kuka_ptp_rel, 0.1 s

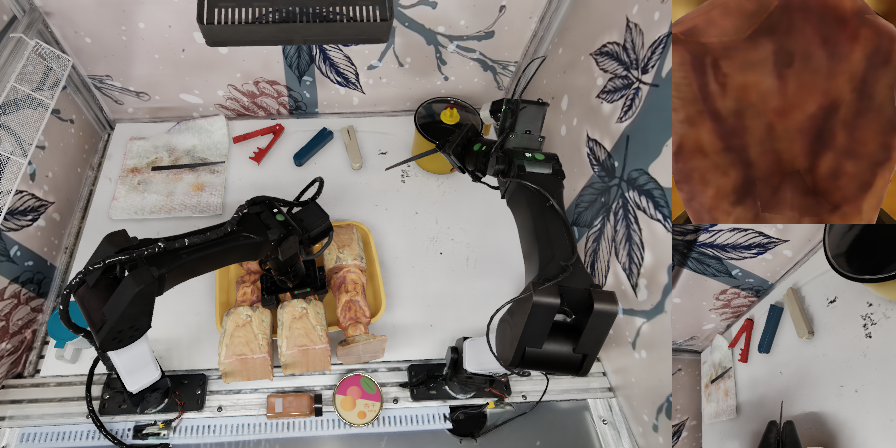R joints -10 81 73 -35 -31 36, 401 -284 261, 71 41 -57, -19 -67 -72, 1. L joints -53 105 77 -63 17 -60, 155 12 81, -25 -15 -96, 14 -98 12, 77. Camera -129 -45 883, 50 -3 -86, -4 -100 1

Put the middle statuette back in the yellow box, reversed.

R: GRIP(0.0)
L: GRIP(36.4)
